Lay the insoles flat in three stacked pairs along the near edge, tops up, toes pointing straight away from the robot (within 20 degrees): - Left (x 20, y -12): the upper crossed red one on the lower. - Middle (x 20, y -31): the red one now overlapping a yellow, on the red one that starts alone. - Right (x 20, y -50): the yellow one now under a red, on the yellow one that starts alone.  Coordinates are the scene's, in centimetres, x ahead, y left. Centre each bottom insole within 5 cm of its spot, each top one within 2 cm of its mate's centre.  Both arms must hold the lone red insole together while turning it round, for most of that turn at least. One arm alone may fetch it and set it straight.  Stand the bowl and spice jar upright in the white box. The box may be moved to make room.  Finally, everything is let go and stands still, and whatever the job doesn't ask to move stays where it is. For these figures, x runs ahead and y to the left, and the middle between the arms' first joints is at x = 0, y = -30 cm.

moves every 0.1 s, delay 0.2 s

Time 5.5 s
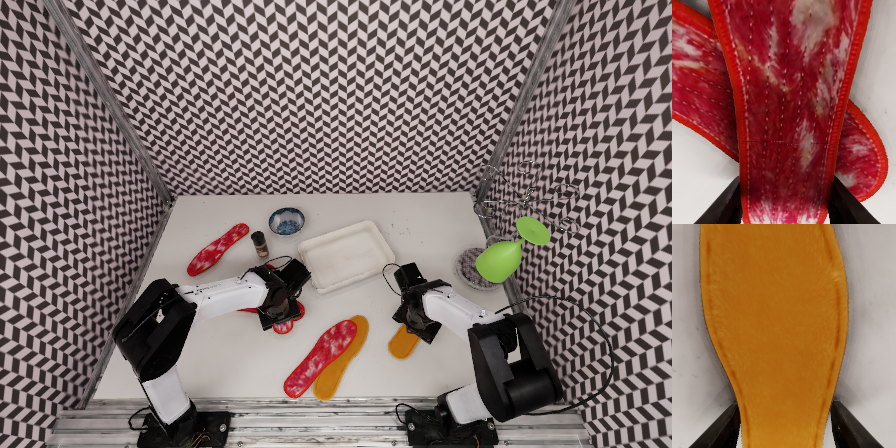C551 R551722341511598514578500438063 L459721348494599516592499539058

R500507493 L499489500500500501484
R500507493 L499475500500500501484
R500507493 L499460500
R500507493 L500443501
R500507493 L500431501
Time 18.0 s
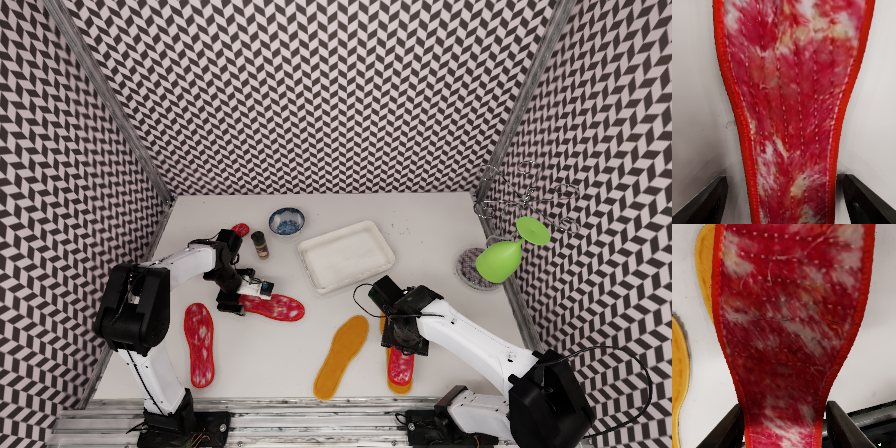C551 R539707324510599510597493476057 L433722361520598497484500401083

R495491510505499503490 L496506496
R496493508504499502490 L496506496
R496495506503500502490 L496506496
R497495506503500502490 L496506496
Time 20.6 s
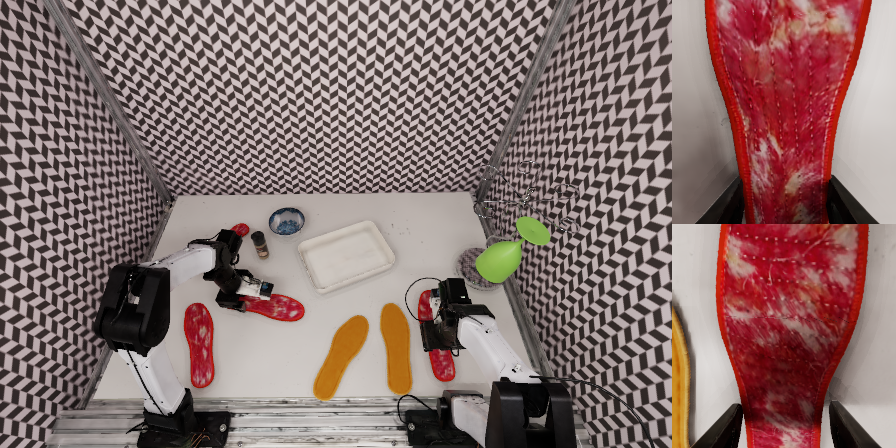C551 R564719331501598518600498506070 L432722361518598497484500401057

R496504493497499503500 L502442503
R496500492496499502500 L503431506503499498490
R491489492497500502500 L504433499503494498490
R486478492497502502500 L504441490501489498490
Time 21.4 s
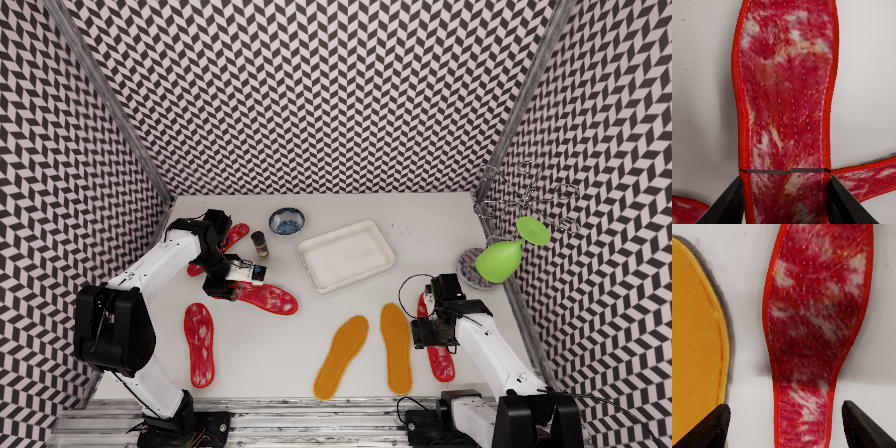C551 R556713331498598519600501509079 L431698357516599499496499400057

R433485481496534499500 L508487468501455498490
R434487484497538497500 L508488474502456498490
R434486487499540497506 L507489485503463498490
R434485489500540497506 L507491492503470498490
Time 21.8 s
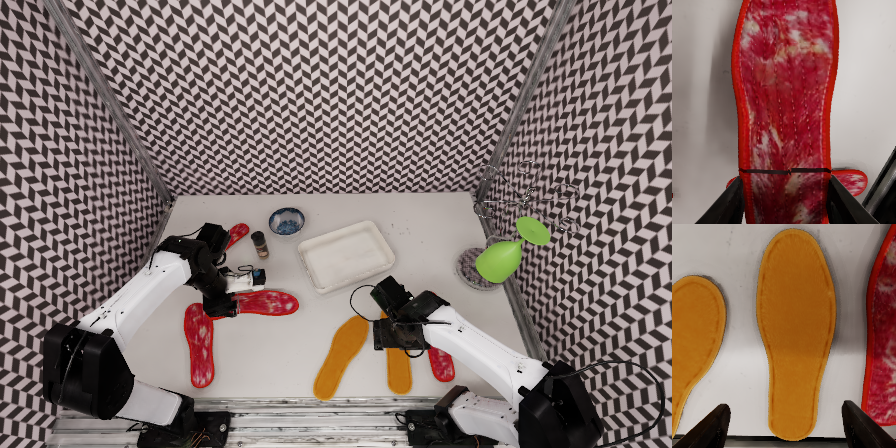C551 R531706325498599515600502499079 L433693343515599503533498406057

R441486491501537497500 L505493500503480498490
R449488490501533496500 L504495503503488497490
R469493492501527495500 L504494506504493497490
R483495494501521494500 L505494506504496497490
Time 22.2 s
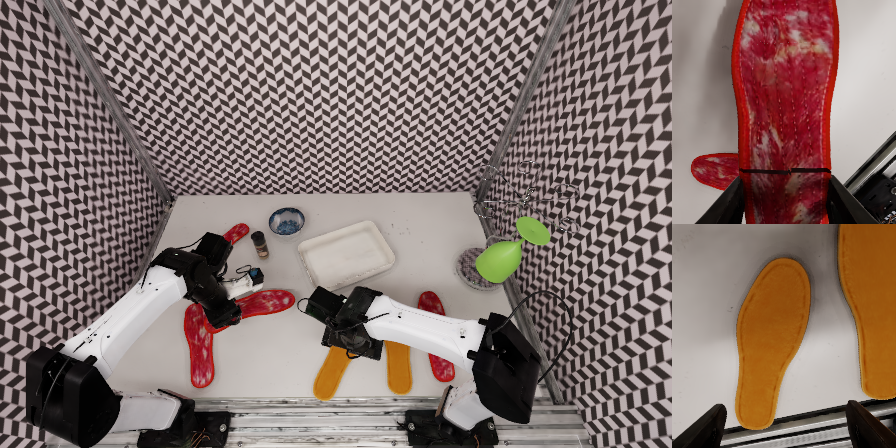C551 R505701322501599514596503471085 L433692339512599506556498417057

R500499496501514493500 L505493507505497497490
R507500498501509493500 L505493507505498497490
R510502498501505494500 L505494507504499497490
R509502499501503494500 L504495505503500498490
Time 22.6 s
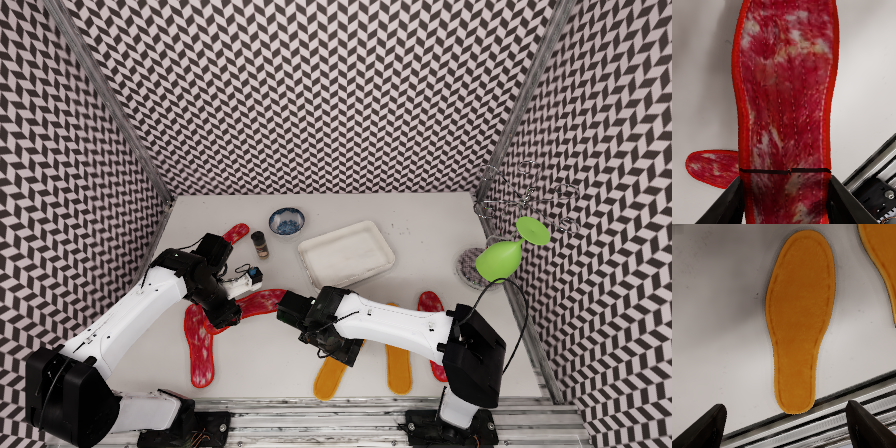C551 R495699321503599514589504455085 L433692338512599507560498420057

R508502500501502494500 L504497504
R508502500501502494500 L503497503
R507502500501501495500 L502497503
R505501500501501497500 L502497502
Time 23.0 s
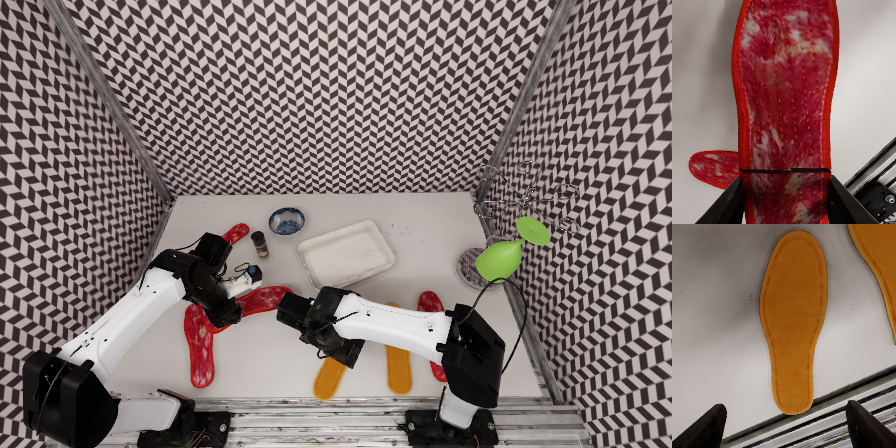C551 R496699320505599514588502452085 L434692339513599509560499420057

R503500500 L502498502
L502498501
hold
hold
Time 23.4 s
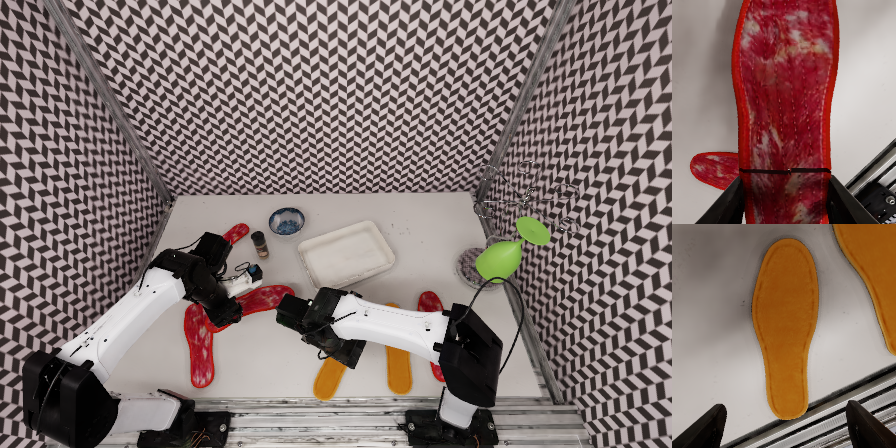C551 R498699320509599514587499451085 L434691339513599509560499420057

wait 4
R499507499 L500501497500497500490
R499514499 L500502493500493500490
R499531498 L501504484500483500490
R499546497 L500507475500475501490
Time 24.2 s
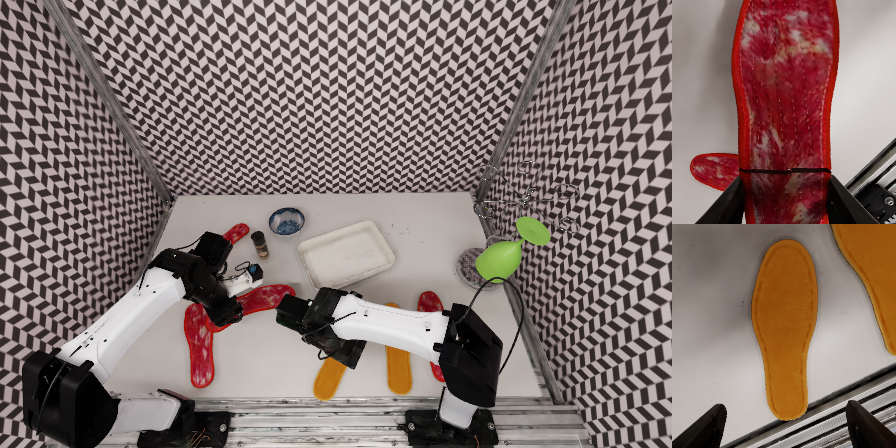C551 R498699320509599515587499451085 L435691339514598510561499421057

R498550497 L498512466498464502490
R494546500 L496514463498456502490
R491535502501500505500 L495515462498451502490
R490528503501500505500 L493516462498447503490
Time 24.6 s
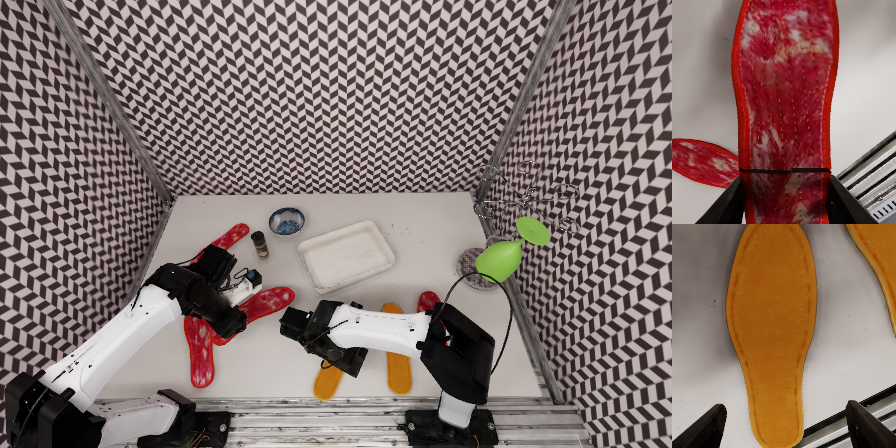C551 R500712318513598513588495452085 L438691331515598513575498434057

R492521503501500504500 L491521467498449504490
R494516502501500503500 L489527470498451505490
R497511501 L487539479499460505490
R499507500 L487546487500469505490
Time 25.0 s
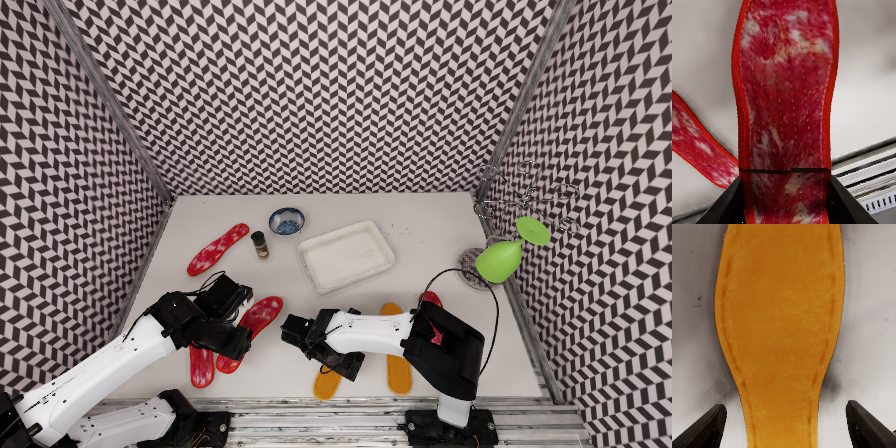C551 R498720319511598514588498452085 L440694319510598516595495470057

R500505499 L489551497502478504490
R501505499 L493552504504486503490
R502505499499500500494 L495546507504492503490
R502505499499500500494 L496540508505495502490
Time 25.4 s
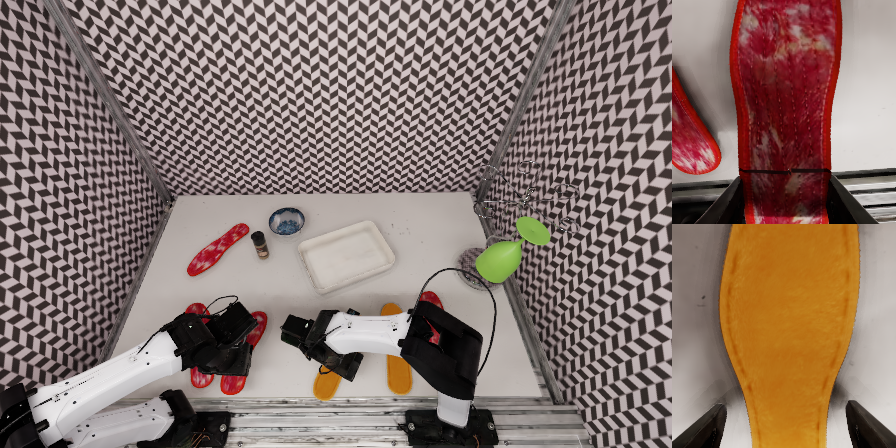C551 R497721319509598515588499452085 L438708312503599513600497496057

R502505499499500500489 L497528509505497502490
R501503499499500500492 L496520508505498502490
R500502499499500500488 L495513506504498503524
R501501499499500500492 L492510504503498504524
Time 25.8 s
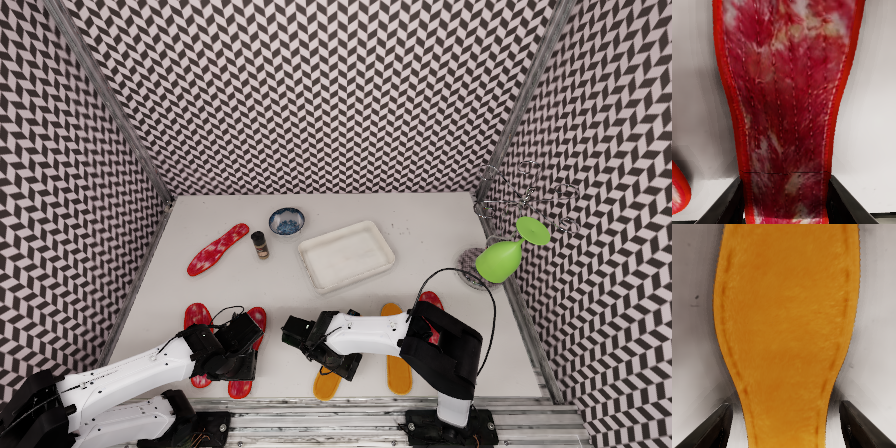C551 R497722319509598515588499452074 L439719313504599514600496501057

R501501499499500500488 L489509501502499505518
R502501499499500500492 L487509499501499506500
R501501498499500500480 L486505498500499506500
R501501498499500500480 L486500498500499507500
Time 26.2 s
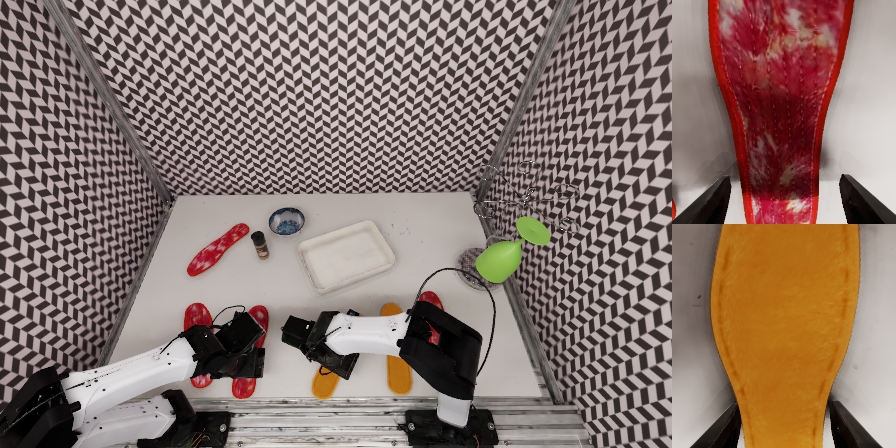C551 R497722319508599515588500452062 L441719315506598517600494501079

R501495498499500499481 L484488501500498506500
R502490498 L482477503500497505500
R507477499499498499490 L472467513501492504500
R512465500499496500490 L460463518501489504500
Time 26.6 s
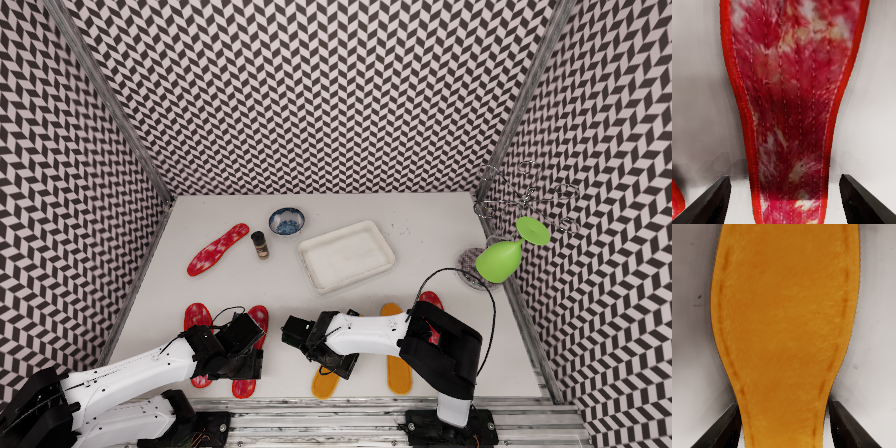C551 R497722319508599515588500452062 L439718314504599516600496502079

R522453503500491501490 L443468522498486505500
R528446509501487503490 L434472523496485505500
R532454509502485502490 L437478521495487504505
R534468506501484500490 L446481519495491503505
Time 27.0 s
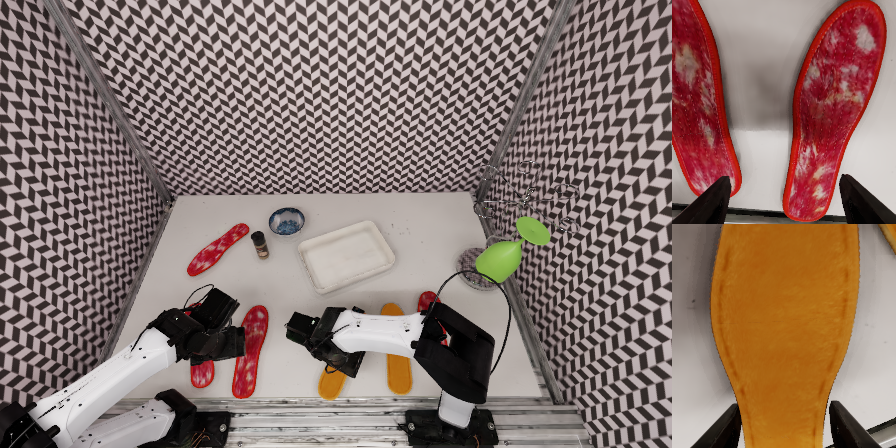C551 R502715319509599514589498455062 L427707323500598521598495521079

R525483501500487498490 L463487512496497502500
R514490501500491498490 L475490508497500501500
R503492501501494500490 L488495502497503500500
R500492502501497501490 L494498500497503500500
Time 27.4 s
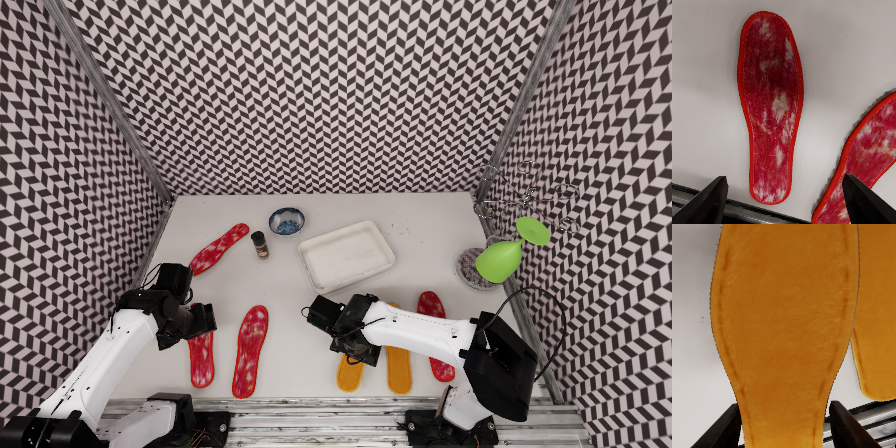C551 R511707321507599515594499465062 L410700331494598519593498538083

R500492502 L498500498498503500500
R500492502 L498500498
R499492502 L498499498
R498493503 L498499498
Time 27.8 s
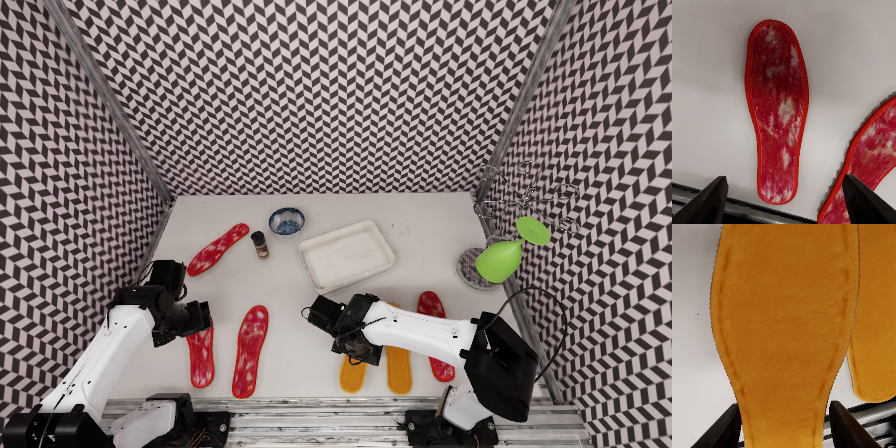C551 R511707321508599514595497469062 L408700331495598518593499536083

R498494503 L498499499
R497496503
R497497502
R497497502
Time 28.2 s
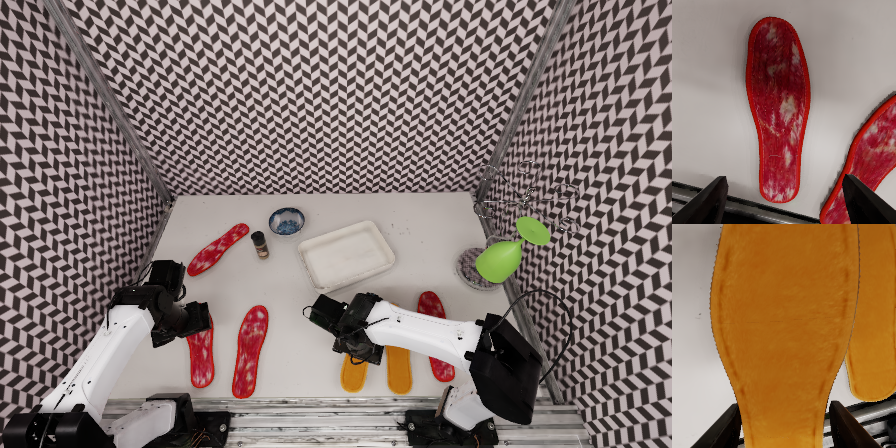C551 R512705321507599514595498469062 L408700331495598517594499535083

R498499501
hold
hold
hold
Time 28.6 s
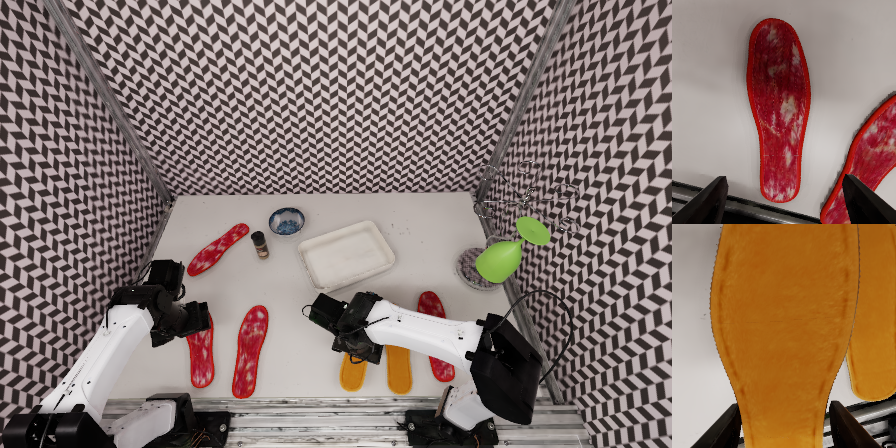C551 R511705321506599515595499469062 L407699331495598517594499535083

R504501501501498500490 L500507496
R509502501501497500490 L500513492
R522506502500493500490 L499530488
R534513502500489499490 L499544485
R546518501499485498490 L499547491
R548520501499480499490 L500544500
R544521501499479500490 L500534507504501500500
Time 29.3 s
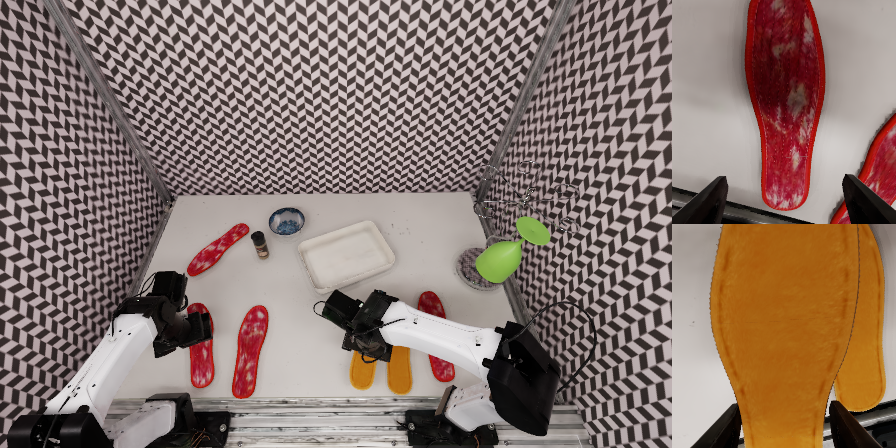C551 R519705322505599516596500473062 L407708326495599513593500536083

R538523501499479500490 L500529507504501500500
R525525501499481500490 L500521507504501500500
R515527500499484500490 L500517505504500500500
R504526500499488501490 L500514502
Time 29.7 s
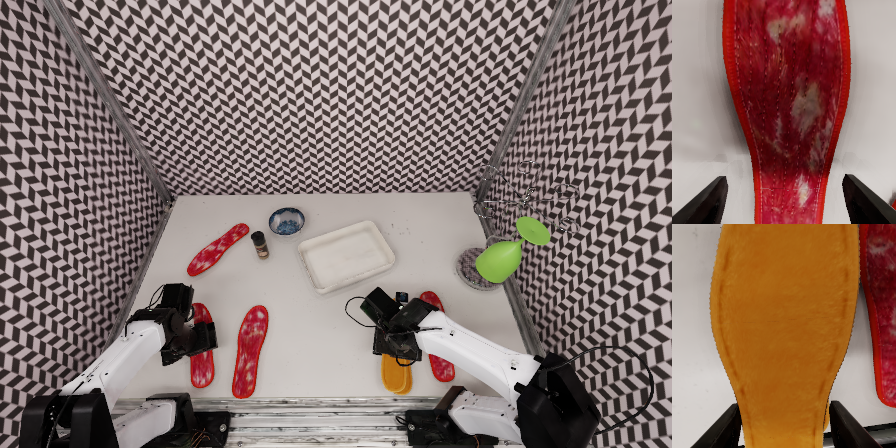C551 R535710323503599516599499486062 L407719326495599514594500535083

R499524501500492502490 L500512500
R496520501500495502490 L500509498
R497517501500497502490 L500507497
R498514499 L501507496499500500494
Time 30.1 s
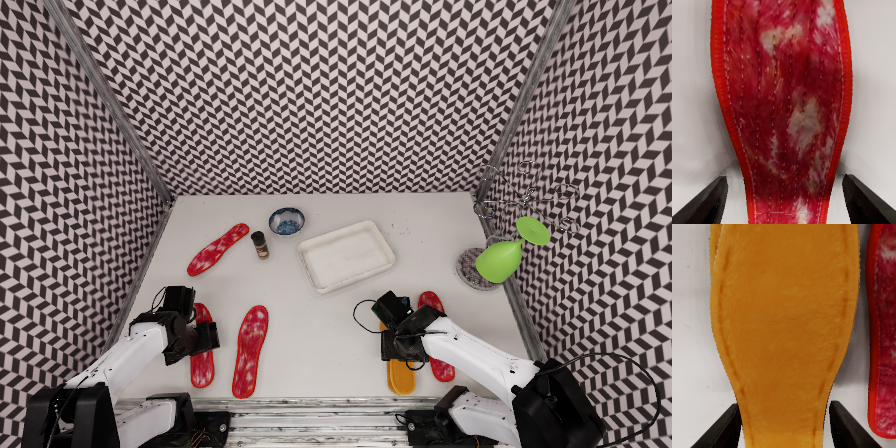C551 R538716323502599516600498496062 L407721328495598517594499535083

R499511498 L501507495499500500494
R499510498498499500521 L501507494499500500489
R500510497498499500521 L501505495499500500492
R500510496497499500516 L501504496499500500488
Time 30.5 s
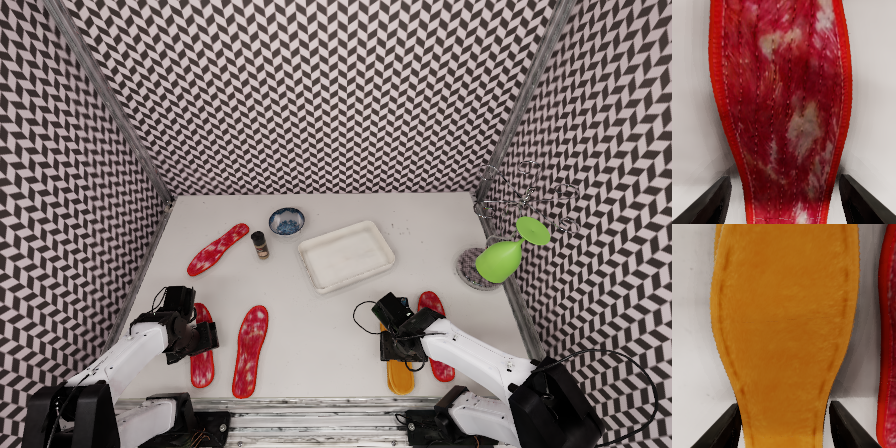C551 R538717324501598518600500498063 L407722328494598517594499535076

R500509496 L501504496499500500491
R501504496 L501504496498501500488
R500496498 L501504495498501499492
R496485502500499500500 L501504495498500499479
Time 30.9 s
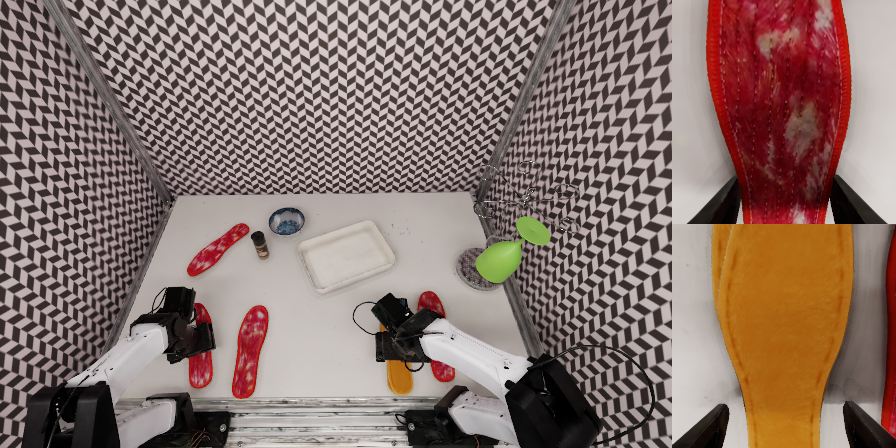C551 R538719323501599516600500498081 L406722328494598518594500535063

R492475505502498500500 L502504495498500499479
R478468517506494500500 L502499495498500499480
R468468525509491500500 L502494495
R456476535513487500500 L505480495498502499490
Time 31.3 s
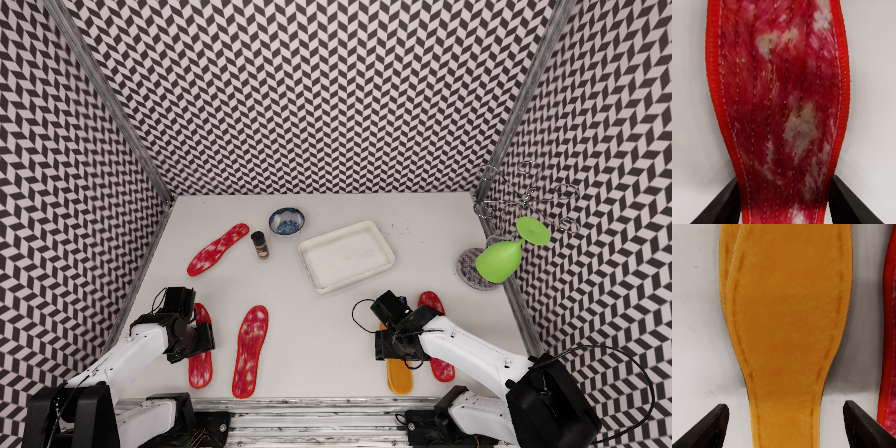C551 R536716324500599516600500499081 L406722328493598518594500535061

R449484543516485499500 L509467496498503499490
R441487551520483501500 L514455499500504500490
R435484558523482503500 L520450501501505500490
R431481562524482506500 L519460498500505500490
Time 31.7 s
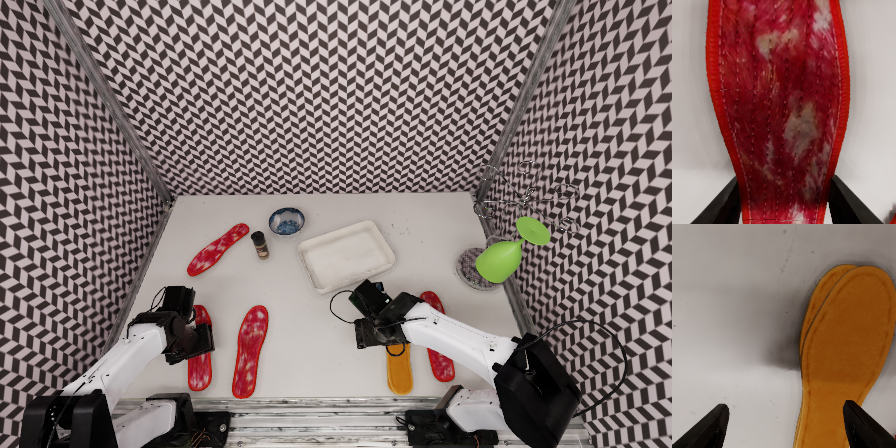C551 R522710333496597525599500514081 L408718326495599516594499533061

R429479564525481507500 L515470494498503501490
R427479563524480509500 L507482494
R426479562524480510500 L502487497
R425478561524480511495 L498489501501498502490
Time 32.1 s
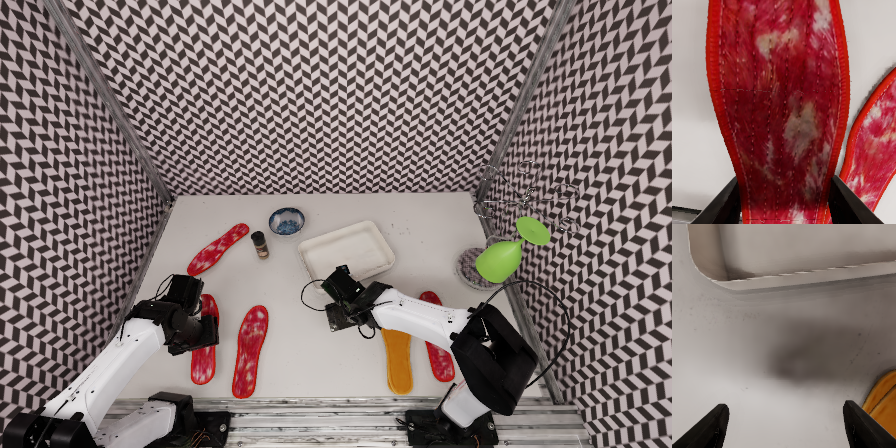C551 R503709349486591540595500533081 L415708327498599517597498526061

R422477560523479512495 L498489503502498502490
R420475558522478514500 L498489505503499502490
R420474557521478516500 L499490505503499502490
R426475551519479516500 L499494503
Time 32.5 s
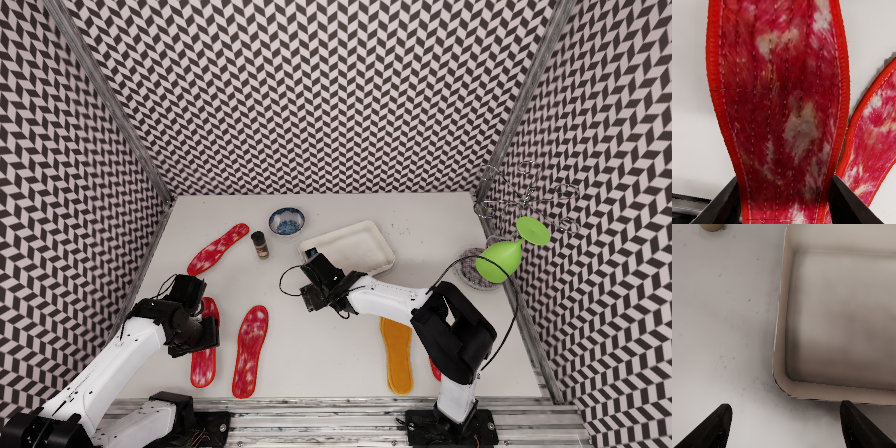C551 R483708366471581551586499550077 L415707326497599515596499526061

R434476547518481515500 L499497501
R449478536514485513500
R459479527511488511500
R473482516508492508500
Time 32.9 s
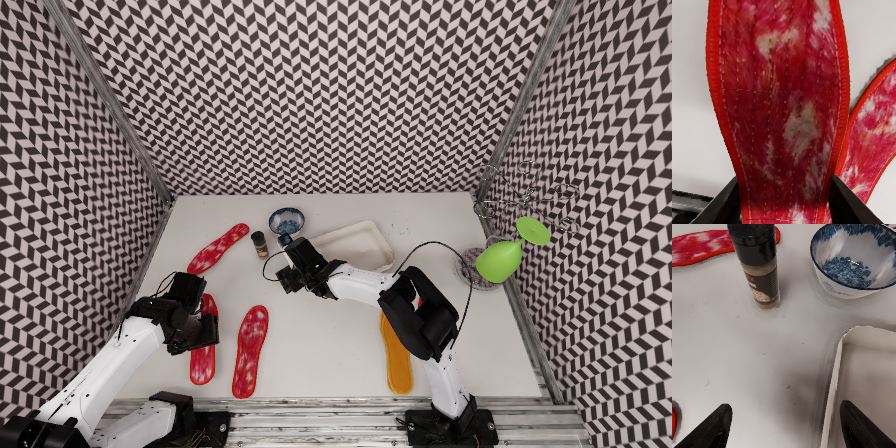C551 R463705380452569555575500566077 L415705326496599517596500527061

R482484510506495506500
R488488506504497505500
R490490506504498505500
R490490506504499505500
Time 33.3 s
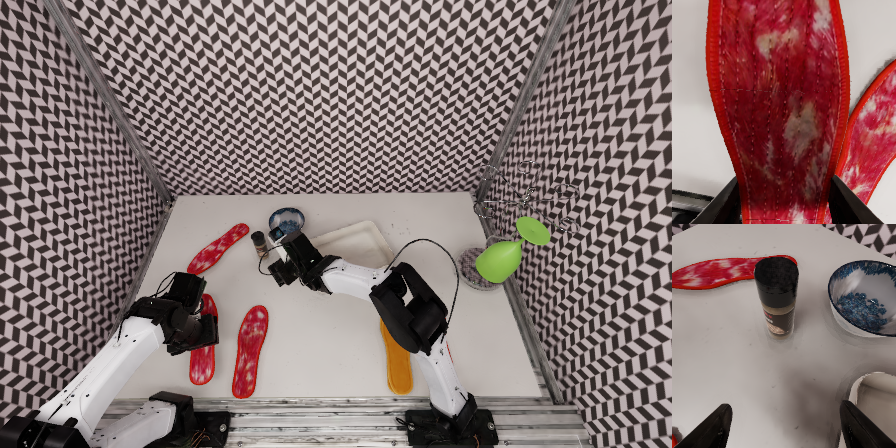C551 R457703384445564554570500571077 L415705326495599517596500527061

R491490506503499504500
R493492505502499503500
R495495504
R497497502
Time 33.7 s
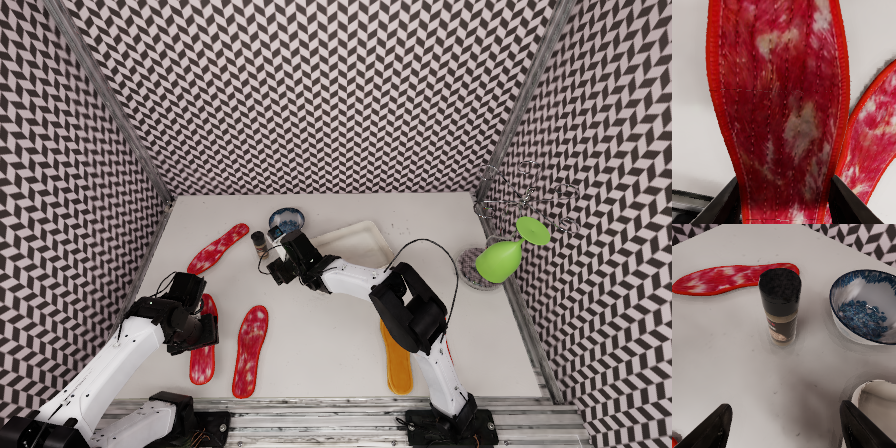C551 R456702385443561555570500572077 L415705326496598517596500527061

hold
hold
hold
hold
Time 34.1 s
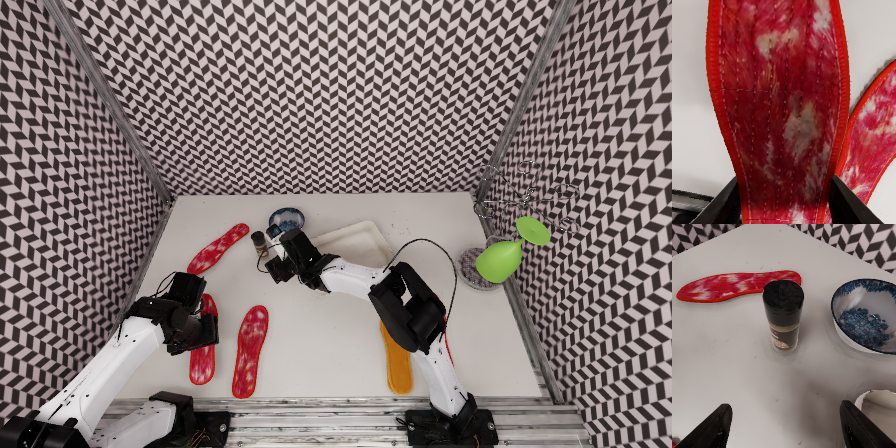C551 R454701386442560555569500572077 L415705326496598517596500527061

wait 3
R497503503 L505501499500502499490
R492504507 L510503499500503499490
R482508516 L522506496500507499490
R476513522 L531509494499509500490
R474517524 L540514491499511500490
R477520521498500498500 L544519489498511501490
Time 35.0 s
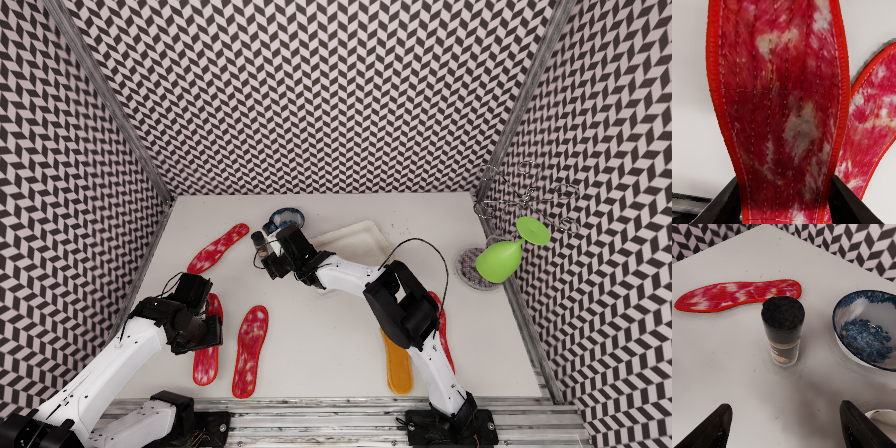C551 R450700390441558556569501572077 L420705326497598518598499521061

R482520516497500497500 L541523489498509501490
R485519513497500497500 L535525490499507502490
R487517511497500497500 L523526493500503502490
R488517510497500497500 L515527496500502502490
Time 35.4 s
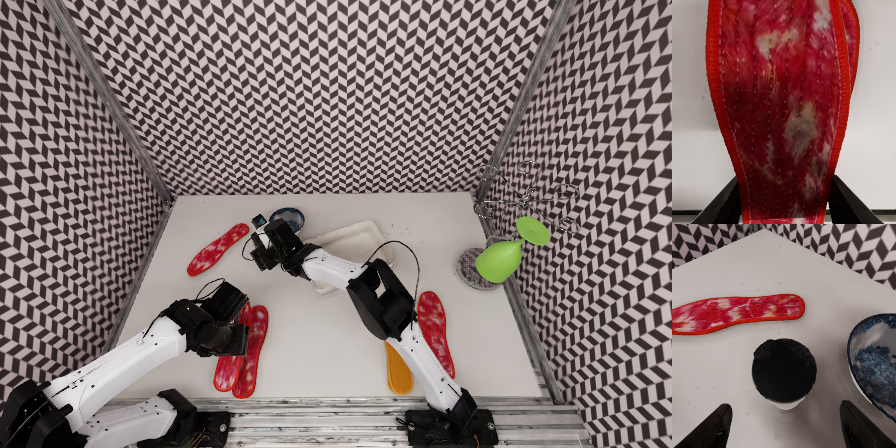C551 R441704399440557557569501572077 L435708323502599517600498502061

R492516506497500497500 L505527498
R495516503497500497500 L500527499
R500513499497500497500 L497522498
R501509498497500497500 L496518498
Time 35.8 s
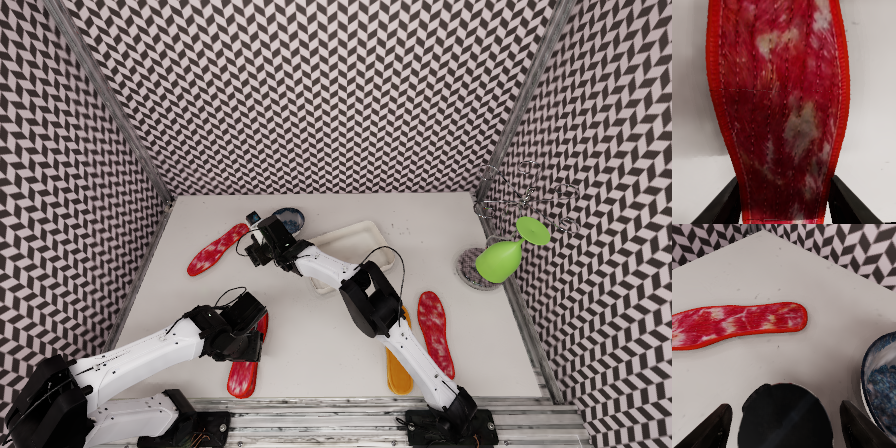C551 R436707403440557557569501572077 L441714323502599517600498498061

R502507497498500497487 L496513497
R501506498498500498487 L495511497
R502507497498500498479 L494510495499499503520
R502507497498500498485 L493510494498499503520
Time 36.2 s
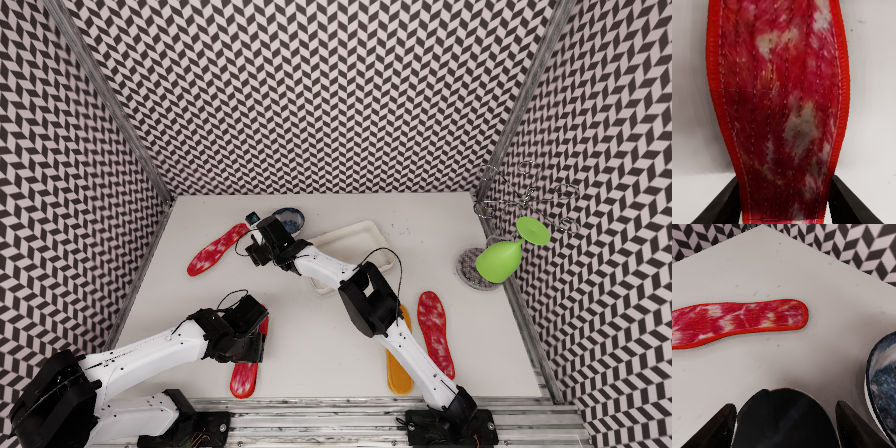C551 R436708403441558556569501572067 L442717323503598518600497499061

R501506497498500498467 L492511493498499503517
R501505498499500499474 L492510493498499503500
R500504498499500499486 L493504494498499503500
R500504498499500499487 L496495497
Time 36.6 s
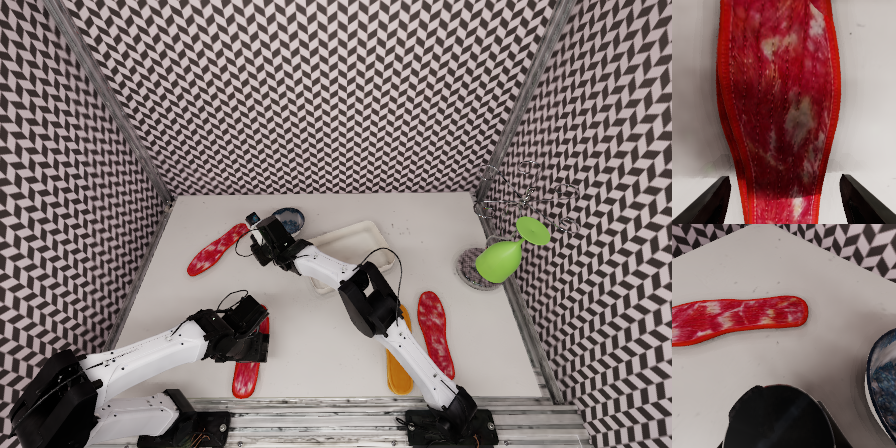C551 R436709403441559556569500572037 L442718323503598519600497499079

R500504499499500499487 L498478498
R501504499 L499463499
R501499499 L502446502501500500509
R501494499 L500440500500500500509
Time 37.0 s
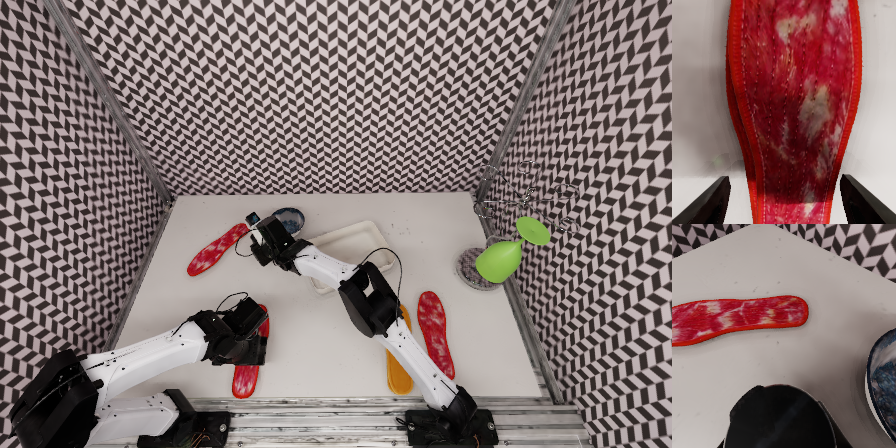C551 R436709403441559556569500572038 L440717322501599517600499500079

R501479499 L495450495498500502510
R501465500 L492462491497500503505
R502448500 L491479489496500504500
R503432501503501503490 L493488491497501503500
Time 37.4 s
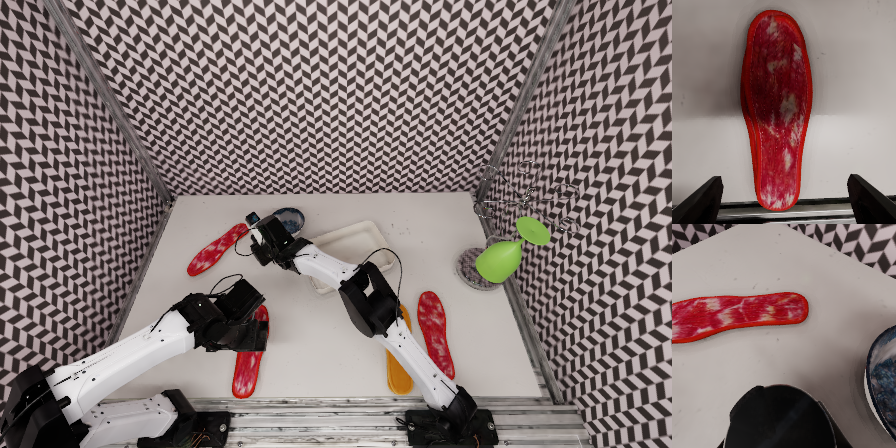C551 R437709402443562554569500572038 L443700325503598520600496500091

R516428497504502504490 L495493495
R530427493505504505490 L497493498
R545429489506506506490 L499493499
R551425492509507509490 L500493500
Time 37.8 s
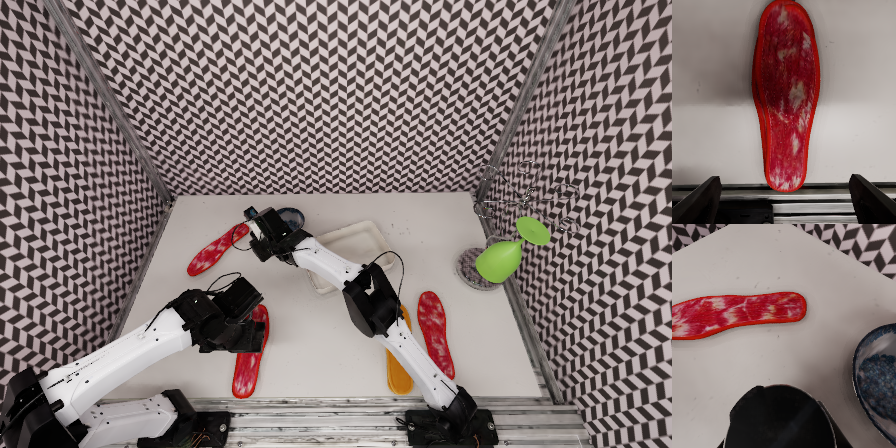C551 R439704400446567551569500572038 L441698322500599517600500500092

R540427499511506511490 L500494501
R526432505513506512490 L500495501
R509441508513504512490 L500498500
R501450507512503511490
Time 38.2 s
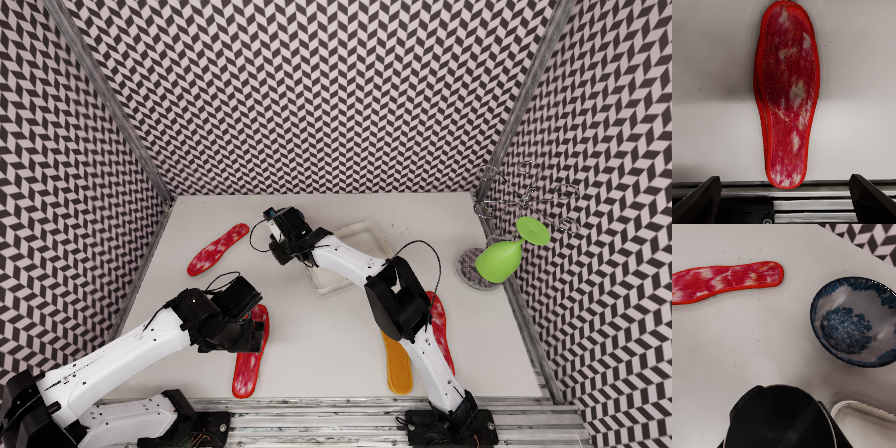C551 R456698395451571551573500569038 L441696322500599517600500500092

R498452507511502510490
R497451507511502510490
R497450507511502510490
R497450507511502510490
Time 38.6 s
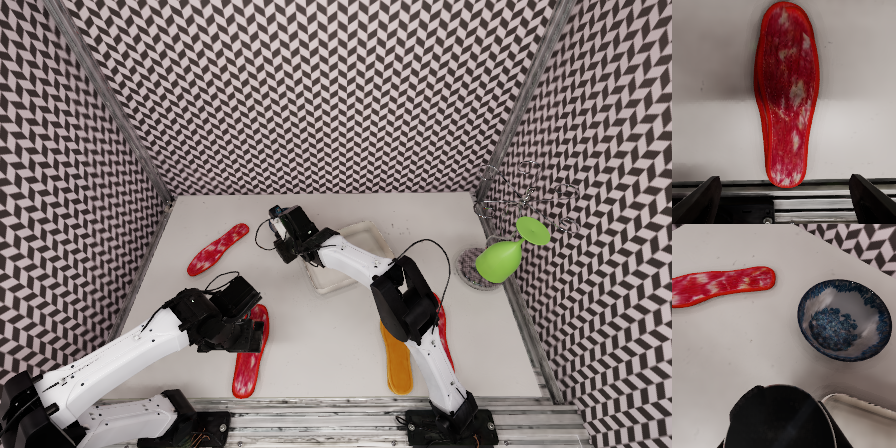C551 R458696395451570553573500568038 L441696322501599517600499500092

R497452507510502509490
R497459506508501508490
R498473504505501506490
R498489502502501503490
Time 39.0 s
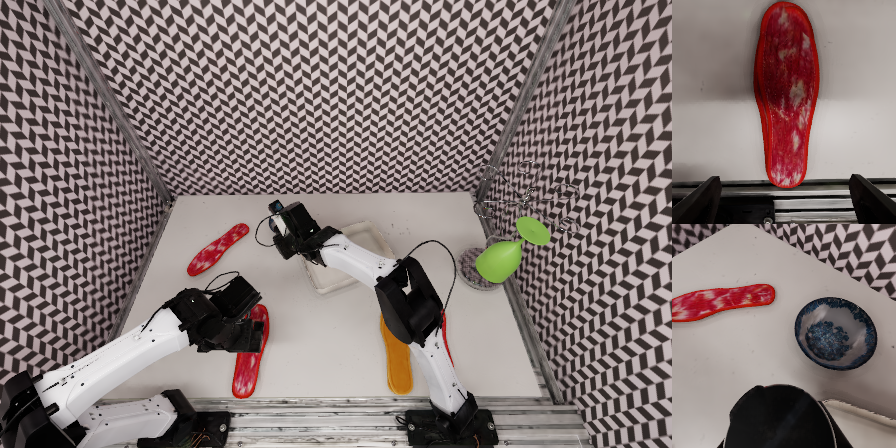C551 R458689396448564557574500567038 L441696322501599517600499500092

R499502501
R500506500
R500506500
R500506500
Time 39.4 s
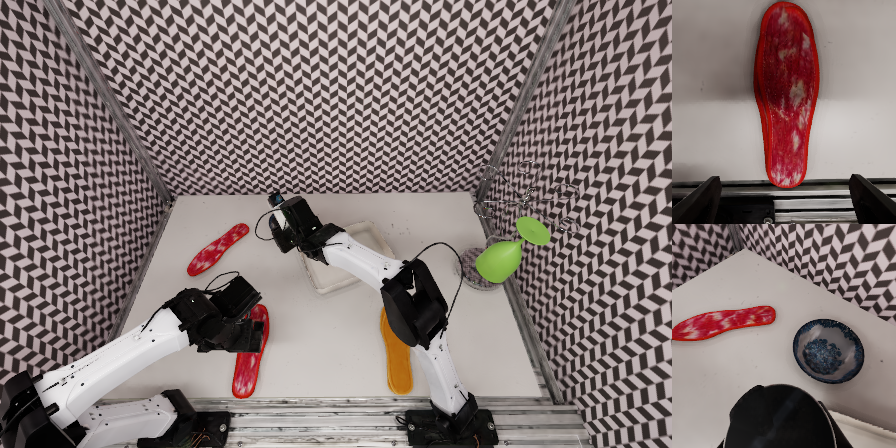C551 R457682397446559560575501566038 L441696322501599517600499500092

R500506500
R500506500
R500506500
R500506500
R500505500
R500505500
R500505500
R500504500
R499504501
R499503501
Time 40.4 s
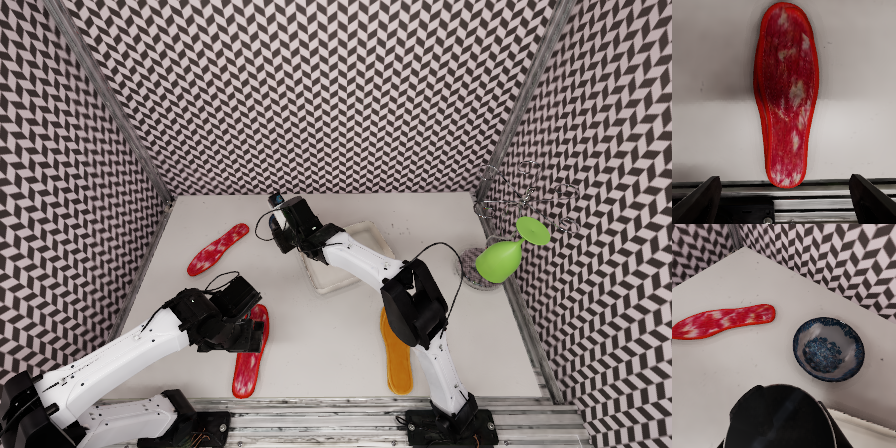C551 R458683397446559560575501566038 L441696322501598517600499500092

R499503501
hold
hold
hold
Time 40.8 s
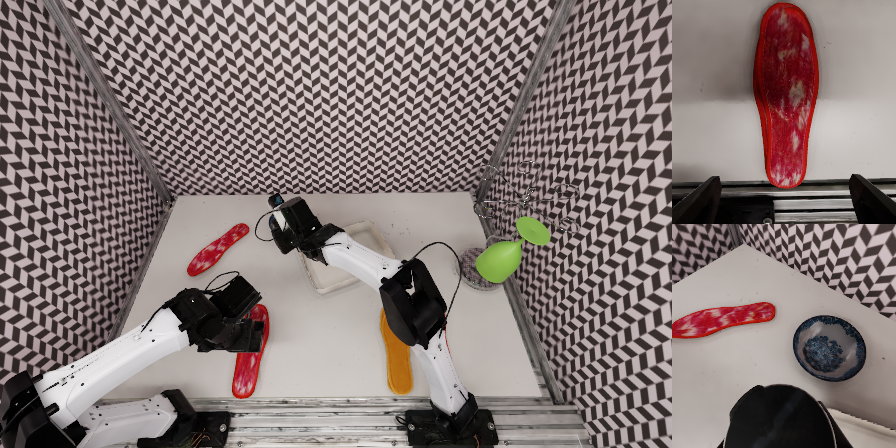C551 R457684397447560559575501566038 L441696322501598517600499500092

hold
R505499499 L496500506500501500500
R510499497 L492501512501502500500
R522500492501502500490 L483501526503506500500
R533499488501503500490 L477502537504510499500
R547489485502504501490 L470503550506516499500
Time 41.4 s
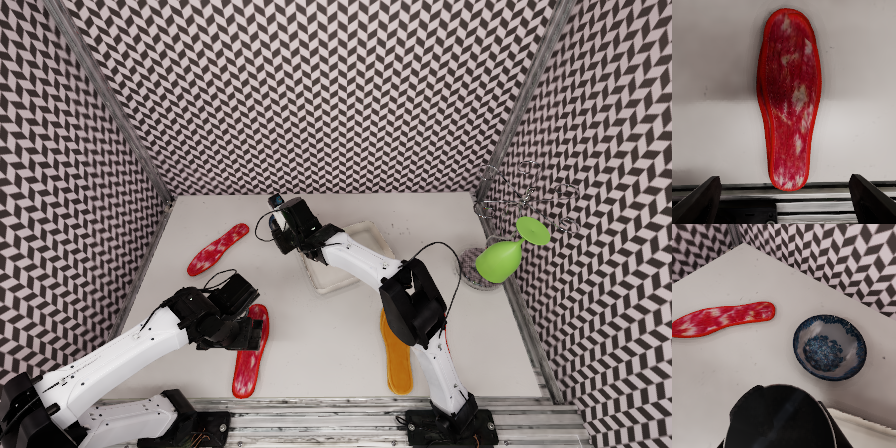C551 R458686397447561559575501566038 L439696324500598518600500499092

R553473488505506504490 L468504558506521498500
R553467489508506506490 L468504564507525497500
R550471488508505506490 L470501569509528496500
R540487489507504505490 L472498572512529495500
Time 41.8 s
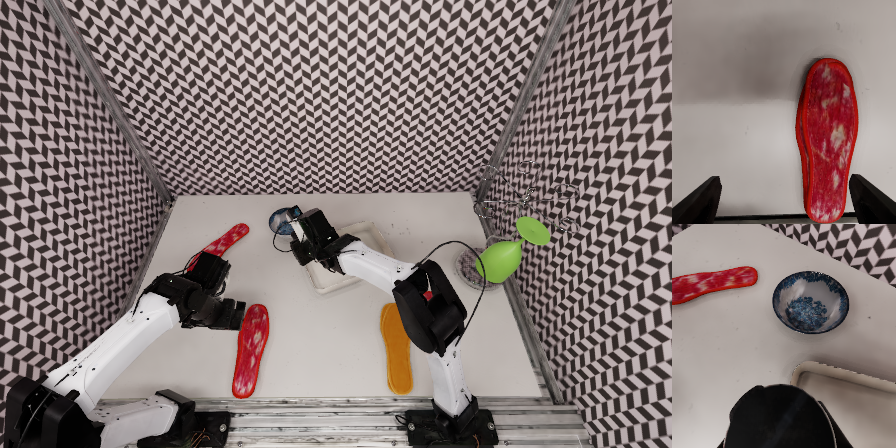C551 R473691391453566558578501562038 L425697338500598522600501494092

R532502490505502504490 L472498573513529495500
R518516493504501503490 L472498573513529494500
R510525495504499503490 L471498573512528494500
R502523498505499503490 L470498573512527493500
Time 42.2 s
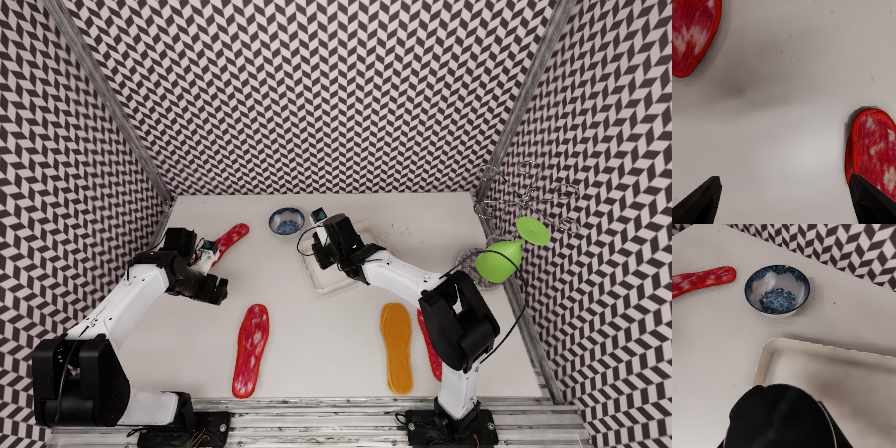C551 R486691388456564563582501557038 L412699359506596527597501475092

R499525500506498504490 L470499571512526492500
R498523502505498503490 L474499563511524492500
R500522500503498502490 L478500555509522492500
R500513500503498502490 L488500538507518492500
